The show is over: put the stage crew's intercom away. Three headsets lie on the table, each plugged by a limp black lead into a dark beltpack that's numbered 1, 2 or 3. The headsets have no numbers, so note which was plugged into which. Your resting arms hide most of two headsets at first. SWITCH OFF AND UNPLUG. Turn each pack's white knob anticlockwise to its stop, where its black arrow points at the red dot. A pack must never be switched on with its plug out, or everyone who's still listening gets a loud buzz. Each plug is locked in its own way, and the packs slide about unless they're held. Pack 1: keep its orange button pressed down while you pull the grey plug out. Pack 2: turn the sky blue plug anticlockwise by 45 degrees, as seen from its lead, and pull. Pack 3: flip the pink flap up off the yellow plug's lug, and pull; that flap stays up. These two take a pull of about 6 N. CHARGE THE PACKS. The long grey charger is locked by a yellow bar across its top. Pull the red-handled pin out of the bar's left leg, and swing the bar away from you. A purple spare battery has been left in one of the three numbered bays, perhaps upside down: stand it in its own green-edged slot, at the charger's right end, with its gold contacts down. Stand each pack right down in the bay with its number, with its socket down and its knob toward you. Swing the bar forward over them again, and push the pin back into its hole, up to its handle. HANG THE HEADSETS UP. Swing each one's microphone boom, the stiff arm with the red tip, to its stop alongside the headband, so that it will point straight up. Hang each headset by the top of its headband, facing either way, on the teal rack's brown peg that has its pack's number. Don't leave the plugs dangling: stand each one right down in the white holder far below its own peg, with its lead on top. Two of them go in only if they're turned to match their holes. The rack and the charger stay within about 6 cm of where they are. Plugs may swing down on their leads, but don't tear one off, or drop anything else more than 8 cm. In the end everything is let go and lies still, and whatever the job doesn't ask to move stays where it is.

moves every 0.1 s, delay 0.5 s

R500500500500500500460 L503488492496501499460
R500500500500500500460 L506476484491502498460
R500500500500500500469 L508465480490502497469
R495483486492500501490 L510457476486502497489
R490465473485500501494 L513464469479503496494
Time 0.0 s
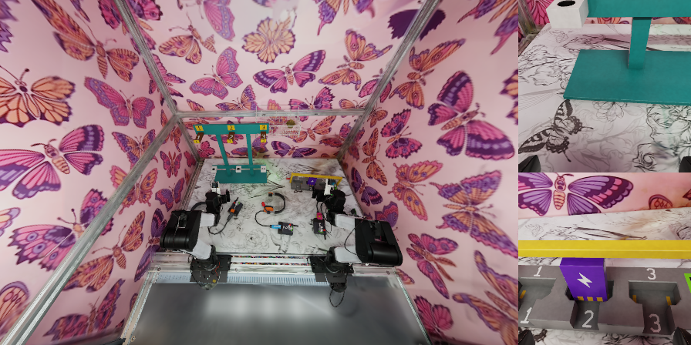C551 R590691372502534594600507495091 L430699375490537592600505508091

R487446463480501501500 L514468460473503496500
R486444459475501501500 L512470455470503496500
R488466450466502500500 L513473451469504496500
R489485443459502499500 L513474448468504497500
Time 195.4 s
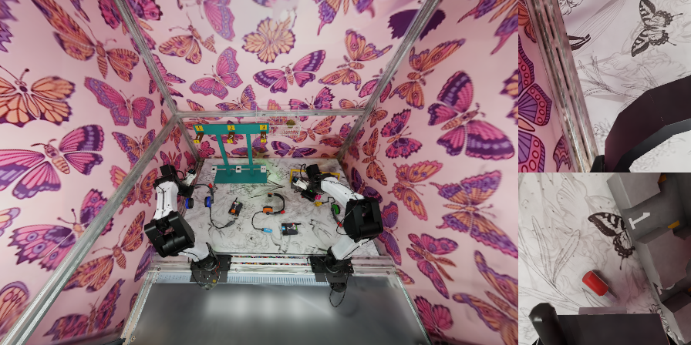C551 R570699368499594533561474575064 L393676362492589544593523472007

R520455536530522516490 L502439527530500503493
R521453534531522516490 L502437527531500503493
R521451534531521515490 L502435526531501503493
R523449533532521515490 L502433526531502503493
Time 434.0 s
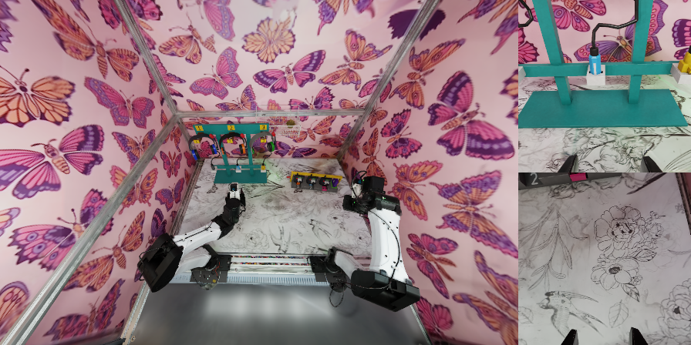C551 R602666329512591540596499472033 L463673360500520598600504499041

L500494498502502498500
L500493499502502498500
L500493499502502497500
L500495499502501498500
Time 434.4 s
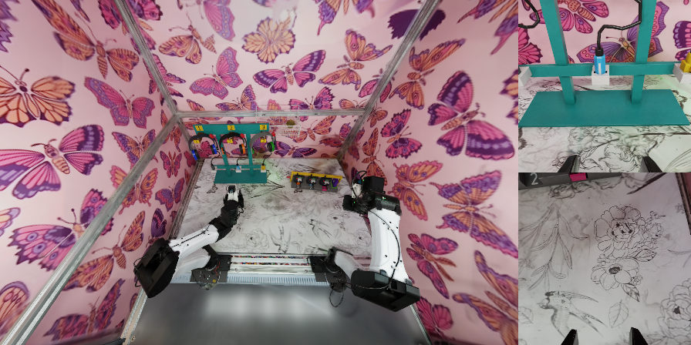C551 R602666329512591540596499472033 L462673359500519598600504499041

L501498499
hold
L501498500
L501498500
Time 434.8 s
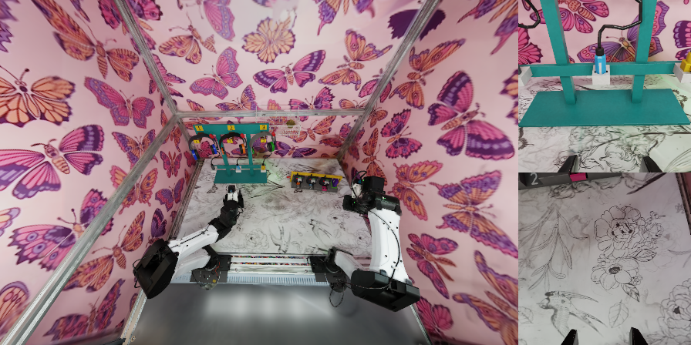C551 R602666329512591540596499472033 L461672359501518598600503498041

L501498500
L501498500
L501498500
hold
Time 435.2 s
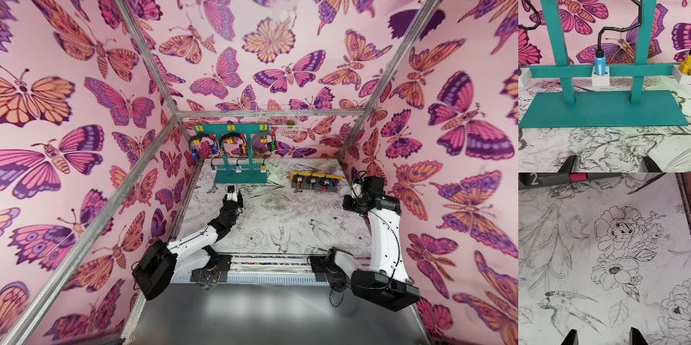C551 R602666329512591540596499472033 L461672358502518598600503498041

hold
hold
hold
hold
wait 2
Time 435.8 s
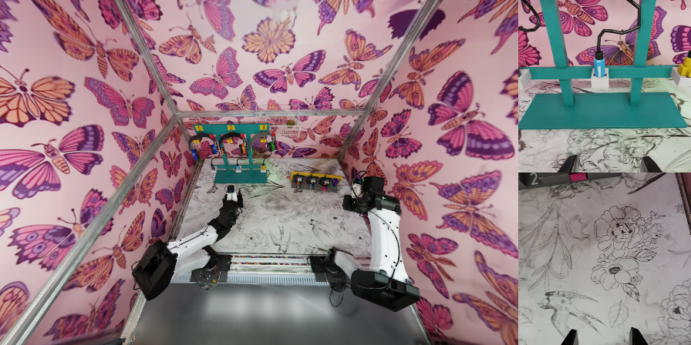C551 R602666329512591540596499472033 L461672358502517598600502498041

hold
hold
hold
hold
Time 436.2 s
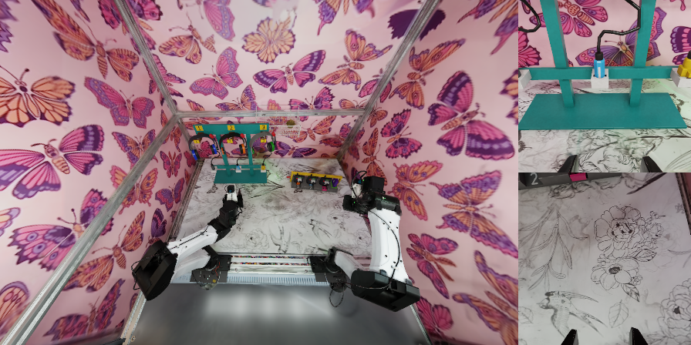C551 R602666329512591540596499472033 L461672359502517598600502498041

hold
hold
hold
hold
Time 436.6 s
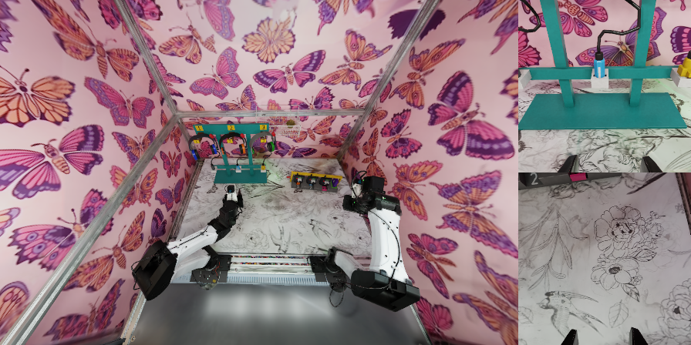C551 R602666329512591540596499472033 L461672359502517598600502498041

done
